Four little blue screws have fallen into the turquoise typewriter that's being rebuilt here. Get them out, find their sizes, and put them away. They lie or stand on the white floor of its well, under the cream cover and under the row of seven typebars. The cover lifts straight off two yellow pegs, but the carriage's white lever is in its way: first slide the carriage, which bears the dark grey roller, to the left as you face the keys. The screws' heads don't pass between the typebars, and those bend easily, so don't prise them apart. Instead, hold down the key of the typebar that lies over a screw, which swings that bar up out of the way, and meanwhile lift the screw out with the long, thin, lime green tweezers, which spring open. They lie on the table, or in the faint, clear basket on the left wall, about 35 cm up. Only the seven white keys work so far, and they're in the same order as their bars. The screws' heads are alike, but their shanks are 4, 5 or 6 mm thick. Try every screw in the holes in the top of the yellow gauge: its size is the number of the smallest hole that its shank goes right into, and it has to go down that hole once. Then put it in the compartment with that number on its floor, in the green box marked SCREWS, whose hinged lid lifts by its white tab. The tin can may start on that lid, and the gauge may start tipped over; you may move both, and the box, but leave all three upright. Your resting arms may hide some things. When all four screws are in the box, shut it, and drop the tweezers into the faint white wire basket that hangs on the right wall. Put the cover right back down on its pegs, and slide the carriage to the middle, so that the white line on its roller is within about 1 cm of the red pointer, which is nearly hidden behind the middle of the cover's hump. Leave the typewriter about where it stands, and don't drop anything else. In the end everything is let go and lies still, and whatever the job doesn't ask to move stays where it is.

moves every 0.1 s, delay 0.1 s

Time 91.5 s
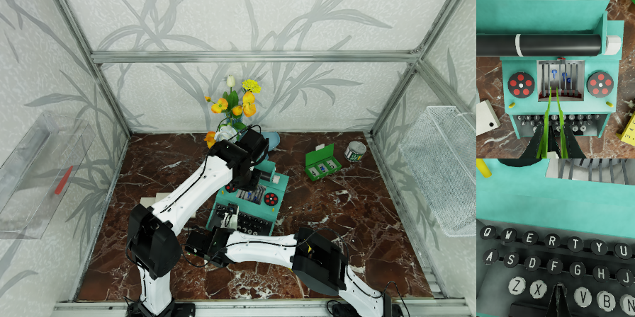C552 R495711338517568571597499477000 L506676359514593533594498465019

R502504498 L503520505
R502504498 L502518504
R502504498 L502517503498501502500
R502504498 L501515502498501502500
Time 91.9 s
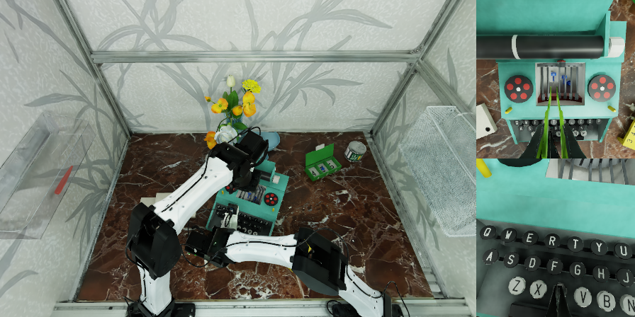C552 R495711338517568571597499477000 L506679360515593533594497465019

R502504498 L501514501497501502500
R502504498 L501514501497501502500
R502504498 L500514501497501503500
R502504498 L500514501497501503500
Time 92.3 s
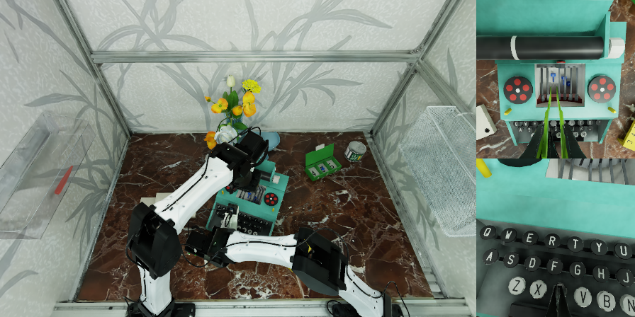C552 R495711338517568571597499477000 L506679361515593533594497465019

R502504498 L500511501
R502504498 L500506500
R502504498
R502504498
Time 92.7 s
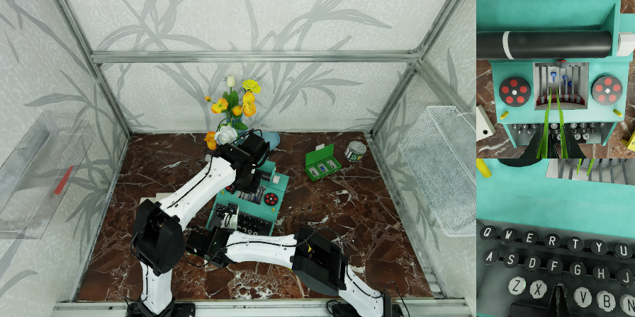C552 R495711338517568571597499477000 L507683361513594531593499464019

R502504498
R502504498
R502504498
R502504498
R502504498 L500500500
R502504498 L500502501
R502504498 L500504502
R502504498 L501507502
R502504498 L501509503
R502504498 L501512504
R502504498 L501514505
R502504498 L502515506
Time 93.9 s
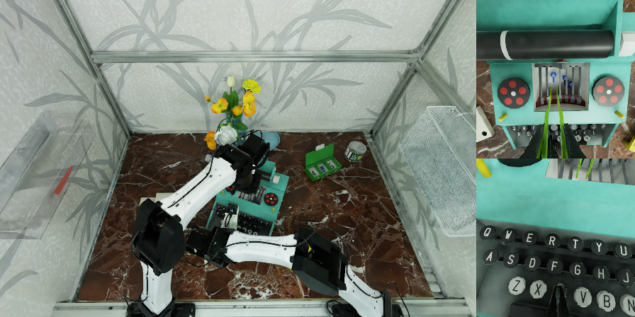C552 R495711338517568571597499477000 L507684361513594530593499464019

R502504498 L502515506
R502504498 L502514506
R502504498 L502514506
R502504498 L502514506
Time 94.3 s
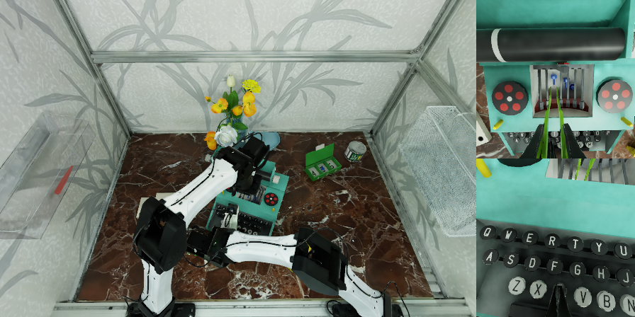C552 R495711338517568571597499477000 L507688362513595530593499464019

R502504498 L502514505
R502504498 L502514505
R502504498 L501511504
R502504498 L501508504
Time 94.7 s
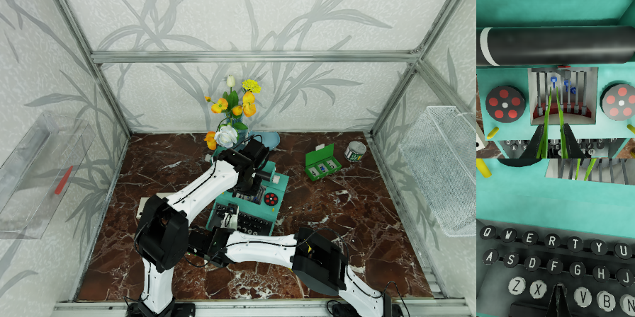C552 R495711338517568571597499477000 L507691363513595530593499464019

R502504498 L500506503
R502504498 L500505502
R502504498 L500505502
R502504498 L500505501
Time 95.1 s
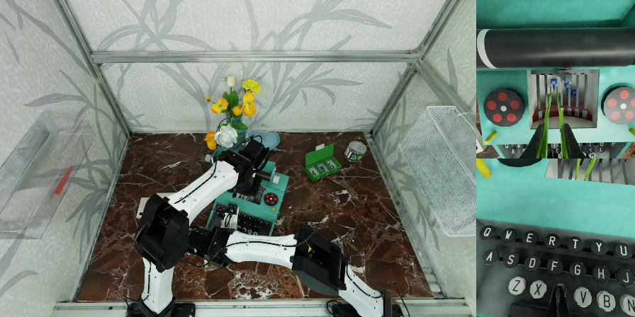C552 R495711338517568571597499477000 L507692363513594531593499464019

R502504498 L500504501
R502504498 L500504501
R502504498 L500503501
R502504498
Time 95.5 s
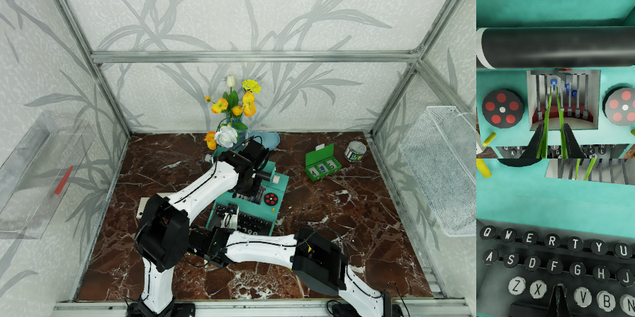C552 R495711338517568571597499477000 L507692363513594531593499464019

R502504498
R502504498
R502504498
R502504498
R502504498
R502504498
R502504498
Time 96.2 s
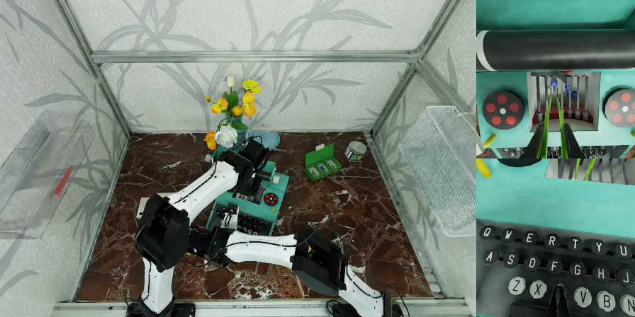C552 R495711338517568571597499477000 L508692364513594531593499464019

R502504498 L499502499
R502504498 L499502499500500500494
R502504498 L499502499499500500494
R502504498 L499502498499500500495
R502504498 L500501498
R502504498 L500501498
